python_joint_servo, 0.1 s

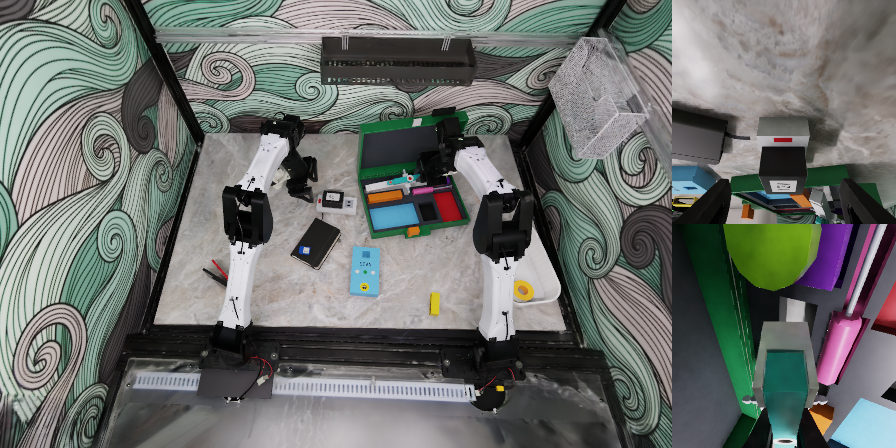R joints 9 133 116 -50 -15 85, 530 -177 80, 33 32 -89, -89 -22 -41, 16. L joints -11 146 142 -84 22 -96, 473 148 80, -4 -37 -93, 100 -10 -1, 73. Camera -159 45 956, 50 3 -86, 3 -100 -1
right.servo_j([0.149, 2.326, 2.023, -0.877, -0.269, 1.486])
right.gripper.move(0.016)
left.servo_j([-0.186, 2.548, 2.473, -1.470, 0.385, -1.672])
left.gripper.move(0.073)

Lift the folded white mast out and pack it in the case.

right.servo_j([0.155, 2.358, 2.050, -0.886, -0.264, 1.491])
right.gripper.move(0.000)
left.gripper.move(0.074)
